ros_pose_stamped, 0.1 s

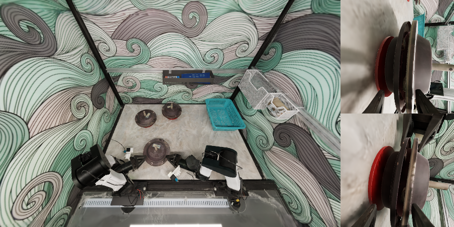R 169 70 48, 37 89 -26, 9 24 97, 46. L 168 240 52, 53 -80 -28, 9 -27 96, 46. Camera -55 60 795, 65 0 -76, 0 -100 0
right_pose: {position: {x: 0.1689, y: 0.0695, z: 0.0480}, orientation: {x: 0.150, y: 0.778, z: 0.598, w: 0.122}}
right_gripper: {position: 0.0460}
left_pose: {position: {x: 0.1680, y: 0.2402, z: 0.0519}, orientation: {x: 0.773, y: 0.202, z: 0.195, w: 0.568}}
left_gripper: {position: 0.0456}

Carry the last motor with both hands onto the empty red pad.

right_pose: {position: {x: 0.1616, y: 0.0407, z: 0.0583}, orientation: {x: 0.157, y: 0.779, z: 0.592, w: 0.134}}
right_gripper: {position: 0.0462}
left_pose: {position: {x: 0.1545, y: 0.2633, z: 0.0623}, orientation: {x: 0.771, y: 0.203, z: 0.199, w: 0.569}}
left_gripper: {position: 0.0459}
